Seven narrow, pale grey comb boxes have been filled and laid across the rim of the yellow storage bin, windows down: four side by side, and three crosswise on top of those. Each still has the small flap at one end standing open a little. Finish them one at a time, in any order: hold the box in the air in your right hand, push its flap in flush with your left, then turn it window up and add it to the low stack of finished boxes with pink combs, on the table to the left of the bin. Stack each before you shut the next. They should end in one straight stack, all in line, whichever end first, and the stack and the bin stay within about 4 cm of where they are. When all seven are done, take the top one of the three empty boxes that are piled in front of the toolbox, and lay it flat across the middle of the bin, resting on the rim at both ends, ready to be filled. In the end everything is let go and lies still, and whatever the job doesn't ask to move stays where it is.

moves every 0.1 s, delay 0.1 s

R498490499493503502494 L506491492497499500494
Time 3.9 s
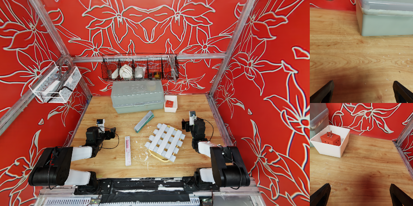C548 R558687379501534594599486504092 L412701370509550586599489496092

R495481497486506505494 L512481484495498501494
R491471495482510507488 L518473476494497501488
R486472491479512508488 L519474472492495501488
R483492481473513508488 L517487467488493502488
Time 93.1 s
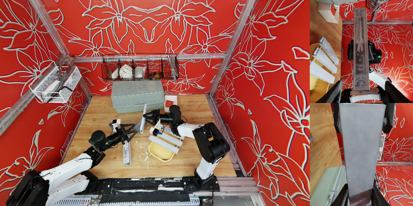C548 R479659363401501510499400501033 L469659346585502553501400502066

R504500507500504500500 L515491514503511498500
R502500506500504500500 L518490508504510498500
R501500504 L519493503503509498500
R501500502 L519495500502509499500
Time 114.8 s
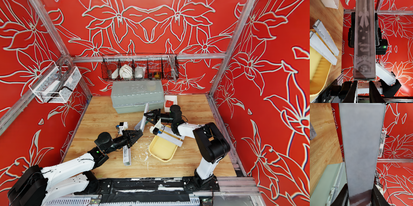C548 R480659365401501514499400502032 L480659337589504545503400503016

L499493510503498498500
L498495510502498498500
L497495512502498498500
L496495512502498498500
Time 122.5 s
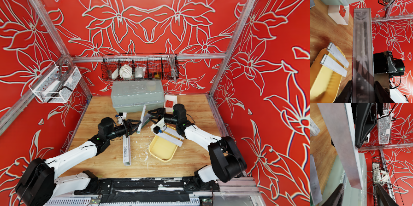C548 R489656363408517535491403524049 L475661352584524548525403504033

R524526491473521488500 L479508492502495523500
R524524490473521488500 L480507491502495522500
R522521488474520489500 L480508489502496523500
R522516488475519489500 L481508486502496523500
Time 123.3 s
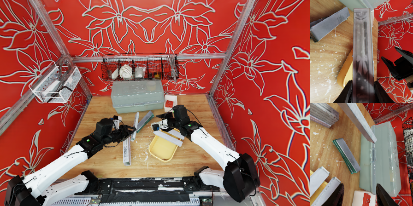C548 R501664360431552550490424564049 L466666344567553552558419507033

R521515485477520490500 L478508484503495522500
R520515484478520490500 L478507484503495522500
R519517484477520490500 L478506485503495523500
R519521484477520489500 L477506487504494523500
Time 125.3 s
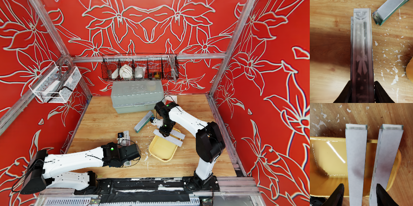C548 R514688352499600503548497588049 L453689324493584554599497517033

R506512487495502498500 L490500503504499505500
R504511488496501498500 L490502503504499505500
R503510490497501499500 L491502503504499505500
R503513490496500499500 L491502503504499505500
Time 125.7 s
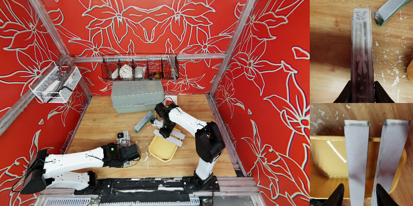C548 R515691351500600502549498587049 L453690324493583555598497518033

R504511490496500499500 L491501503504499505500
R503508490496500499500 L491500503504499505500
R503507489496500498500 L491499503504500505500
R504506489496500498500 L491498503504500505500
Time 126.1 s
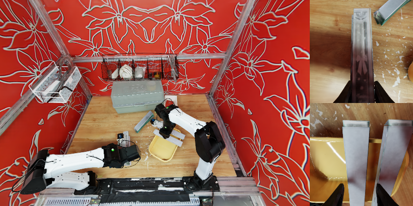C548 R515692351500600503549498587049 L453691324493583555598497518033

R504506489496500498500 L491498503503500506500
R505506489495500498500 L491497503503500506500
R504504490496500498500 L492497502503500505500
R503502492497501499500 L493498501502500504500
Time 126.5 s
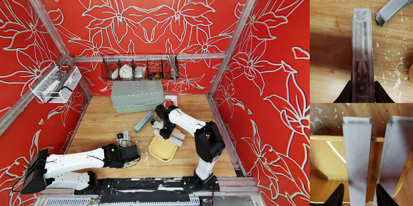C548 R515693350500600502549499587049 L452691324492582557598497518033

R502502494 L495499500501500503500
R502500496 L497499500
R500499498
hold
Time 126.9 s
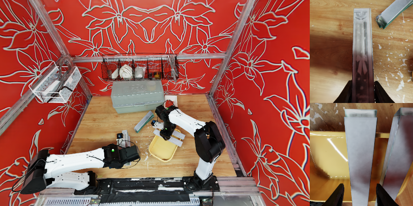C548 R516694348501600499550500587049 L451690325489581558598500518033

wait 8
R501503500 L502503499
R502506500 L503506499
R503507500500501500500 L502507498
R502508501 L501508499
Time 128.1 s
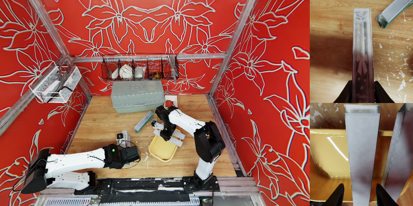C548 R517695347502600498550501587049 L451691324488581558598502517032

R501508503 L500508499
R500508503 L499508499
R500507503 L498508499
R500507502 L498507499
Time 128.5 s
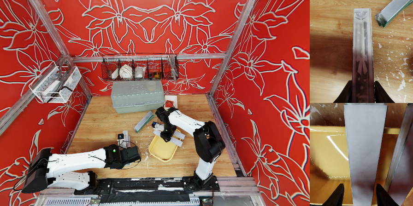C548 R517697347502600497550501586049 L451692325489581558598501517033

R501505502 L498507499
R500503503 L498506499
R500501504 L498506498
R500500504 L498506498
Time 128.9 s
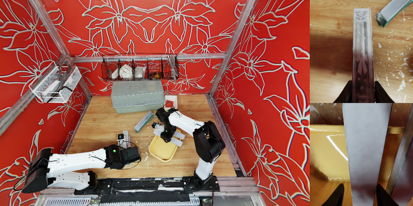C548 R517698347502600497550501586049 L451692325489581558598501517033

R500500503 L497505498
R500500503 L498504499
R500500502 L499502499
hold
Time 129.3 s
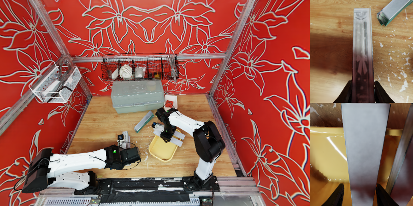C548 R517699347502600498550501586049 L451693324488581558598501518033

hold
hold
hold
R500499501501500500494 L500500500499501500540
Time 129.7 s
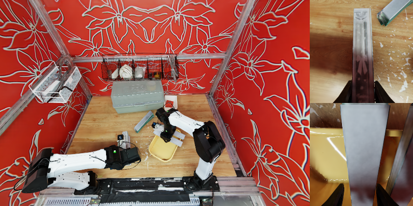C548 R517699347502600498550501586049 L451694324489581558598501518033

R500499500501500500494 L500500500499501500540
R500499500501500500488 L500500500499501500524
R500499500500500500488
R500500501500500500488
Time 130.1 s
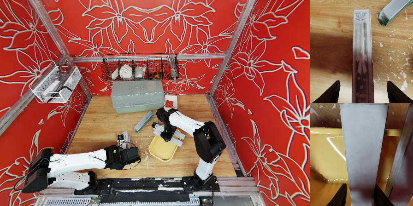C548 R517699347501600499550500586037 L451694324489581558598501518072

R500500500500500500488
R500500500500500500488
R500500500500500500494
R500500500500500500494
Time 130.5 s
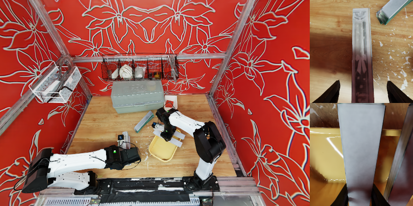C548 R517699347501600499550500586032 L451694324489581557599501517072

R500500500500500500494
R500500500500500500504
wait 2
R500497500 L500496500
R500494500 L500492500
R500486500 L500483500
R500478500 L501475501
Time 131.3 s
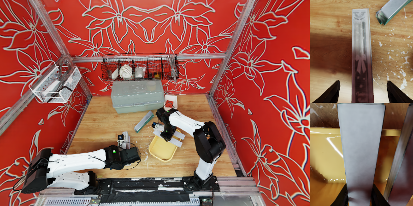C548 R517698347501600499550500586032 L451693324490581557599501517072

R499471502506495503500 L503470501501500493500
R498468503512489506500 L502471501501502487500
R498468502516484507500 L500474501500503483500
R497472503518481507500 L502476501499503482500
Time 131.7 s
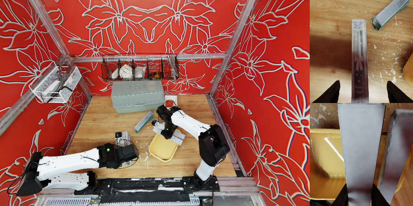C548 R517690348496600506547497588032 L452685324498581559598491516072

R494478506518480507500 L505481501499504482500
R490480509519479507500 L509484501498505482500
R487481511520479507500 L511484502499506480494
R484479512522479508500 L513482502499506479494
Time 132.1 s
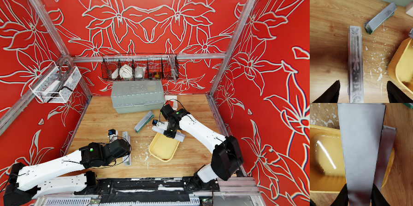C548 R517682348486597521534484593032 L451678325515580558595472515071

R482479513522478508500 L516482502500506478488
R479478514522478509500 L518481503500507478488
R476479516522478510500 L519481504500507478488
R475479516522478510500 L519480505501507477488
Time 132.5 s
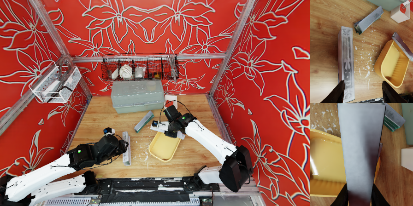C548 R514677350474590536519468593032 L452673325532575558588453512055

R474479517523478510500 L521479505501507476488
R474477517524478511500 L522479504501507476488
R473476518524478512500 L523477505502508475488
R473475518525478512500 L523477505502508475488
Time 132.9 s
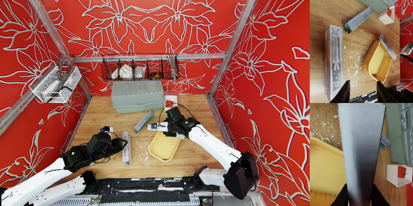C548 R509673352459579544504453588032 L454669327548567556576436511037

R471475519525478512500 L522476506503508474488
R470475517526478512500 L523474505503508473488
R470474517526478513500 L523473505504508473490
R471474516526478513500 L523472505504507472495
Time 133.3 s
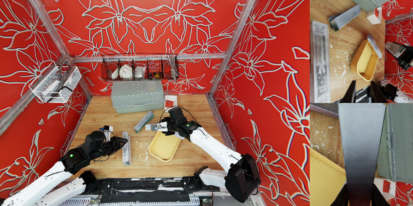C548 R503670355443566549494438578032 L457667328563555554562422508019

R471473516527478513500 L522472505504507472500
R470474515527478513500 L521471505504507471500
R470477514526478513500 L520470505504507471500
R471479513526478513500 L519468505505507471500
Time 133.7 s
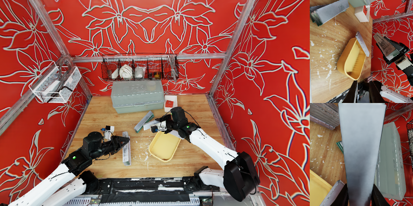C548 R497666359428549548488423562032 L461665330575541552544410506016

R472479512527478513500 L518468504505507470500
R473478510528478513500 L516468504505506470500
R474478508528478513500 L515469503505506471500
R476479506527479513500 L514468502506506471500
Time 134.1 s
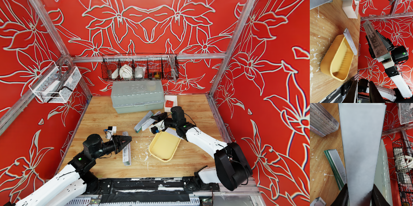C548 R490665363415533541487411545032 L464664331584523549523403506016

R482481503522484510500 L511468501507505477500
R485483501521485509500 L510468502508504483500
R487484500519486509500 L510467502508503488500
R487488502518487508500 L511472502508503491500
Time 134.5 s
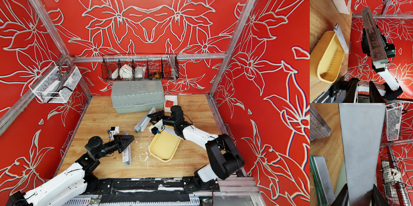C548 R485661364406517530491404525032 L468663333587509548507400506016

R490491502515490506500 L510477501506502493500
R490489501516490507500 L510478501506502494500
R490487502518489508500 L511478502506501494500
R489489503519487508500 L511477504506501494500
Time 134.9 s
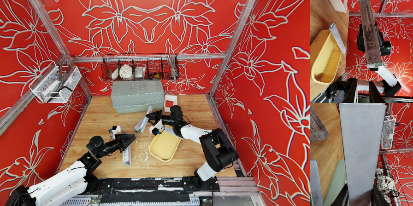C548 R483662364403511523493402517032 L470663333588508546506400506016

R491489503516490507500 L509477504506500494500
R494485503513494506500 L506475504506500494500
R496484501511497505500 L505473502506500493500
R497487503508498503500 L504474502506501494500
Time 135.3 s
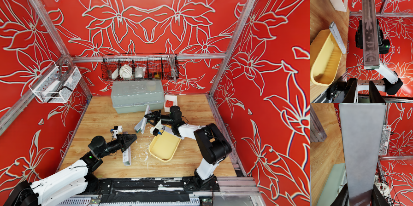C548 R481662364401505516497400508032 L471663334588508546506400506016

R497490504506499502500 L504475502506501494500
R497492504505499502500 L504476502506501494500
R498495504504500501500 L504479501505501495500
R499499502 L503487500503501497500
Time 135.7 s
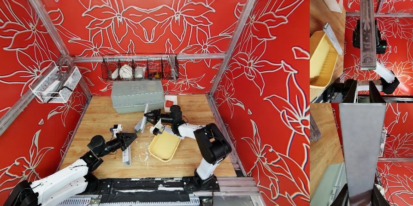C548 R480659364401502514499400503032 L472659334589503546502400502016

L502494499
hold
hold
hold
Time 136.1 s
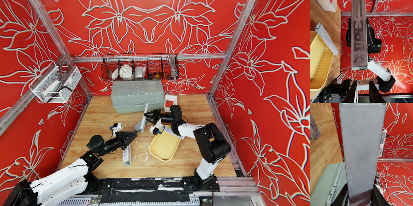C548 R480659364401502514499400502032 L472657334589500546500400500016

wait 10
L502501501
L505500502
L508499503
L508496504
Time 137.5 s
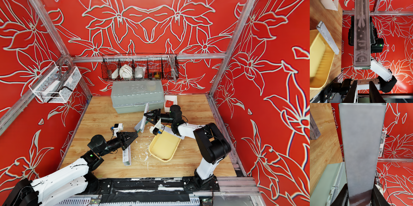C548 R480659365401502514499400502032 L473658334589502545502400502016

L507493505502498498500
L505491505503498498500
L506490505503498497500
L506490505503498497500
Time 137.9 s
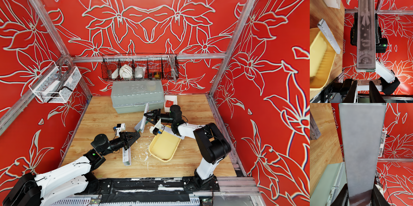C548 R480659364401502514499400502032 L476659335589504544503400504016

L507490505503498497500
L505490504503498497500
L505489505503498497500
L505490506503498497500
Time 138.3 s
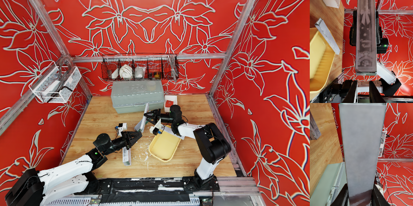C548 R480659364401502514499400502033 L479659335589504545503400504016

L505491506503499497500
L503492508503499497500
L502491509503499497500
L501490507503499497500
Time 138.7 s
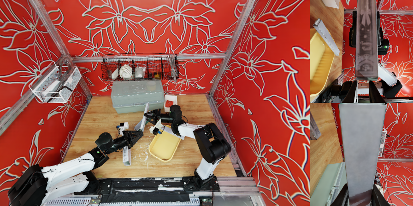C548 R480659365401502514499400502033 L480659337589504545503400504016

L499489507503499497500
L497490509503499497500
L496491510503499498500
L496492511503499498500
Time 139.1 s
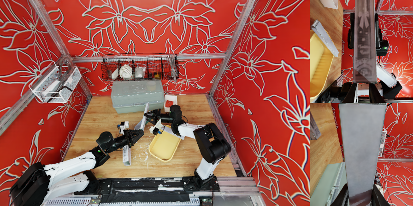C548 R480659365401502515499400502033 L481659338589504545503400503016

L495492511503499498500
L495492512503499498500
L494492513503498498500
R499500498 L493492515503497498500
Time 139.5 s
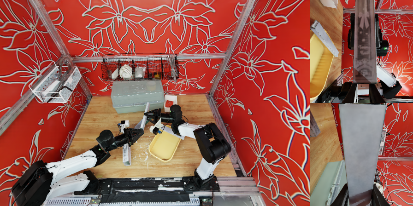C548 R481659366401502517499400502033 L481659339590504543503400503016

R499500497 L492492516503497498500
R499500496 L491492517503496498500
R498500495 L490493519503495498500
R498501495500497500500 L500500500500500500500
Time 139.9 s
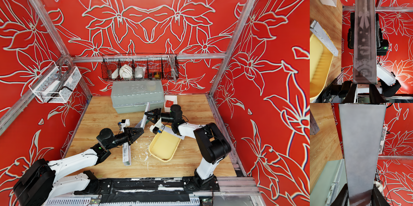C548 R481659367402502518499400502033 L481659340592504540503400503016

R498500495500497500500
R498500494500497501500
R498500496 L497500504
R499500498 L496499505
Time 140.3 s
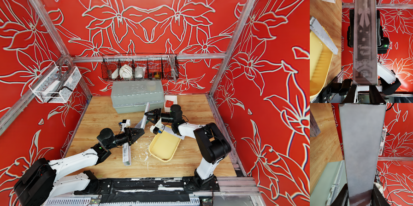C548 R481659366401502516499400502033 L482659339593504538503400503016

L496499505
L496499505
L496500506
L497500506
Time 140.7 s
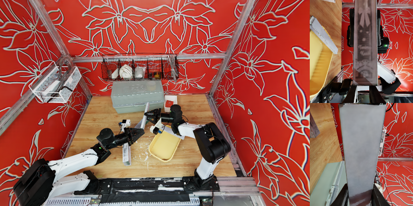C548 R481659365401501515499400502033 L482658339593504538503400503016

L497501506
L497500505
R500502499 L497501505
R500502499 L497501504
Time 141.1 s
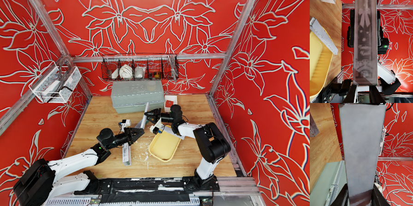C548 R481658366401501516500400502033 L481658339592504539503400503016

R500502498 L496500494
R500501498 L494500484
R500502498 L481500486500498500540
L473502489500500500540
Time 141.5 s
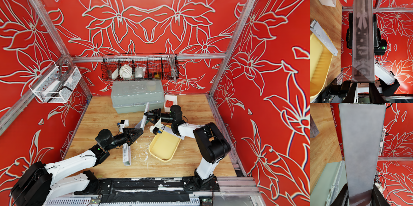C548 R481659365401501515500400502033 L479657339590502543502400502025

R501500503 L478507504499502501532
R502499507501503499500 L489513513497506502511
R503499509501504499500 L507514516496511502506
R503499509501504500500 L517504514499513500500
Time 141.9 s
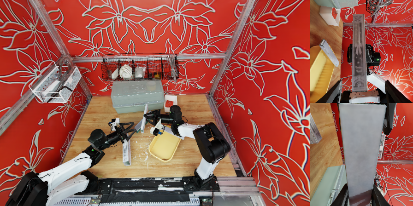C548 R480659363401501511499400503033 L468659347584504555502400503066

R502498508501504500500 L521491508503513498500
R502498507501504500500 L524482501507513496500
R501497506 L525485497506512496500
R501497504 L525490494504512497500
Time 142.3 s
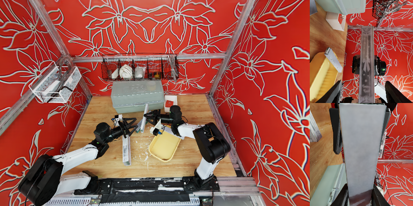C548 R480660364401501513499400502033 L470661356583506555503400506066

R500497502 L524491492503511497500
R500497501 L522490488503511498500
R500497501 L522491486503511498500
R500497500 L523493486503510498500
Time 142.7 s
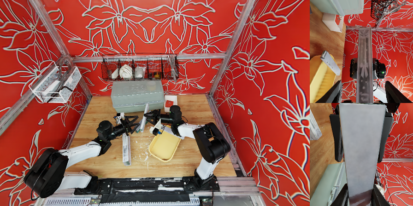C548 R480660364401502515499400502033 L472660359583504555502400505066

R500497500 L525495486502510498500
L525495486502510498500
L523494486502510498500
L520493485503510498500
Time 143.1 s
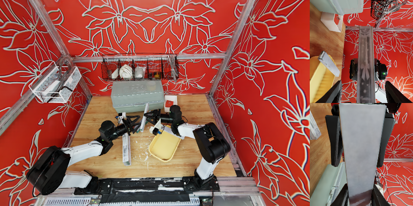C548 R480659365401501515499400502033 L475660360583504556502400504066

L518493485502511499500
L517494484502511499500
L517494483502511499500
L516497483501511499500
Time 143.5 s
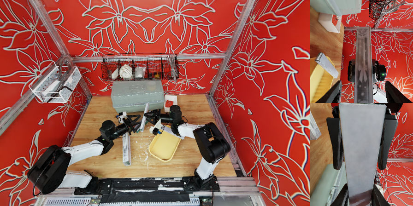C548 R480659365401501515499400502033 L476659360582503557501400503066

L517497482501512499500
L514497485501511499500
L510497488501509499500
L507498491501507499500
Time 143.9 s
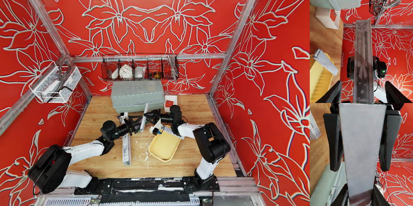C548 R480659365401501515499400502033 L478659358585502553501400503066

L504498493500504500500
L503500496
hold
hold
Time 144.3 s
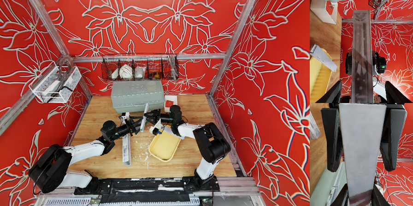C548 R480659365401501515499400502033 L480658356588501548501400502066

hold
hold
hold
hold
hold
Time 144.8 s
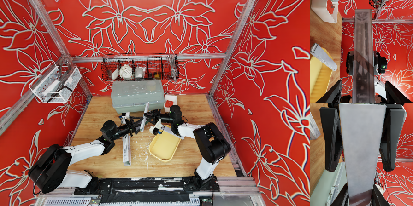C548 R480659365401501515499400502033 L480659356588502548501400503066

L499498501
L499498501
L499498501
hold
